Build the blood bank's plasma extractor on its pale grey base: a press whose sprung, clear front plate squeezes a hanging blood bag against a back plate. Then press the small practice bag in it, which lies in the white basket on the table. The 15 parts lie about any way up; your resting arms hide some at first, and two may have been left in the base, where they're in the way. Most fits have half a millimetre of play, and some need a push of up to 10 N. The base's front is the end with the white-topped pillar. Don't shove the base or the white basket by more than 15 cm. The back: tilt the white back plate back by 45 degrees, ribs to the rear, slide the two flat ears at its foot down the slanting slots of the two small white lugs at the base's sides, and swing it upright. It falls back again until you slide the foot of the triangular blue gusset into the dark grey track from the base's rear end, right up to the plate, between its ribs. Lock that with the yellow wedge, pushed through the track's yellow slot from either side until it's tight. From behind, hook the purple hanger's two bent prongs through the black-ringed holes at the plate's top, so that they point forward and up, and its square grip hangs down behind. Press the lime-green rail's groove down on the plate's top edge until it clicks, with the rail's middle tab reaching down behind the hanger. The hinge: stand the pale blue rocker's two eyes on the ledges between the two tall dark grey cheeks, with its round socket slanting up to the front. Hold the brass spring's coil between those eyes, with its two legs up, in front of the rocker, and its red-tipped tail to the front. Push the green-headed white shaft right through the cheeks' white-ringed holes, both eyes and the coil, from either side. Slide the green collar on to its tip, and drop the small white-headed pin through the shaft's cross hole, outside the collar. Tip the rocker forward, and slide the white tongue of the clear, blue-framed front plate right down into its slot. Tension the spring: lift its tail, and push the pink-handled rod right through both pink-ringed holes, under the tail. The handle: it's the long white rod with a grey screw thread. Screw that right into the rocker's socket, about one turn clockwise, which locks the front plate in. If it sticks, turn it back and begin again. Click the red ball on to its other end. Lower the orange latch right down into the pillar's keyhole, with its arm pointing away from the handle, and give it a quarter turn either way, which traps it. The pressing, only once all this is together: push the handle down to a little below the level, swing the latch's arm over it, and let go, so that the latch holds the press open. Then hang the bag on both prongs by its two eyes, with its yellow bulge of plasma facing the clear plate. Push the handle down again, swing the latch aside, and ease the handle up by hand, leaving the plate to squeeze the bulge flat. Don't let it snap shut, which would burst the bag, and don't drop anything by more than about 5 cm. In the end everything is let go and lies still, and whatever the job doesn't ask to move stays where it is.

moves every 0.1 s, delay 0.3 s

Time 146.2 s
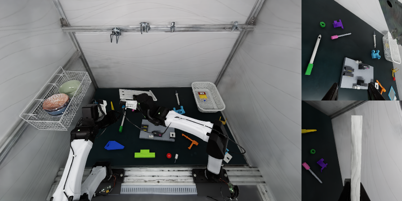C549 R472636377451527583521411541008 L449651354541557571579439503044

L495494489497497501490
L489487477494494501490
L488471462487489495494
L489458451482487490500
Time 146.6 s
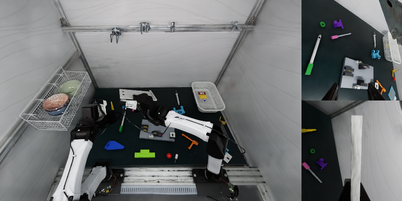C549 R472636377451527583521411541008 L449652354541557571579439504042

L499457455477487481500
L508465461473489474500
L516474483472492467500
L518476501474494462500
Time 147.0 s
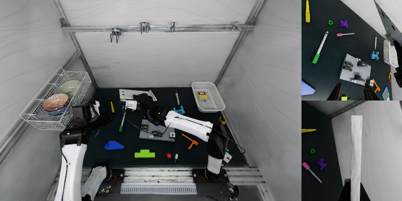C549 R472636377451527583521411541008 L444640345535561571576437517034

L517477526480496462500
L516474542487498462500
L514480555495501468500
L511485563502502474500
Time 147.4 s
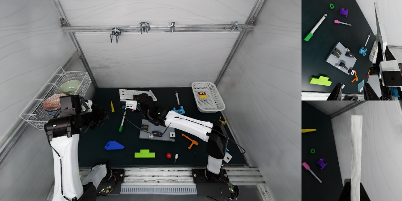C549 R472636377451527583521411541008 L445629342545565561553426541034

L511489559508503483500
L512493553512504488500
L513497539511504493500
L513498530509503495500
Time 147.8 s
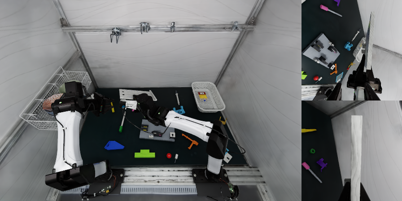C549 R472636377451527583521411541008 L447627359561557555529419551034

L510495519507502497500
L507495512505502497500
L504496508503502498500
L504498505501502498500
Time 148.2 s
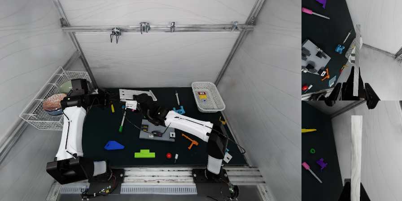C549 R472636377451527583521411541008 L450628370565549558524414545034

L504498504
L504499504501502498500
L504498503
L504498501
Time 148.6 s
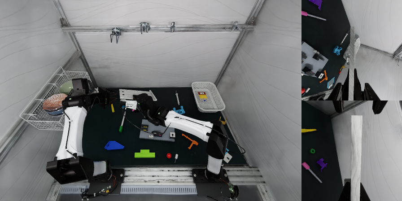C549 R472636377451527583521411541008 L451628372565547560523413543034

L503499500
hold
hold
hold
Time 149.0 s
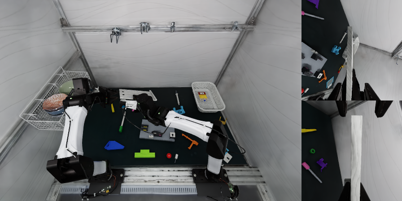C549 R472636377451527583521411541008 L452627373567545559523412542034

hold
L506510505500501501500
L511517509
L510517509
L507511512
L505506515503497502500
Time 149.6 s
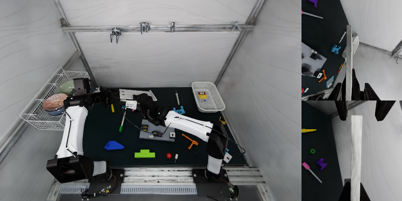C549 R472636377451527583521411541008 L453628373568545558523412541034

L506505515502497502500
L504506513501497502500
L502505512501497502500
L501505510501497502500
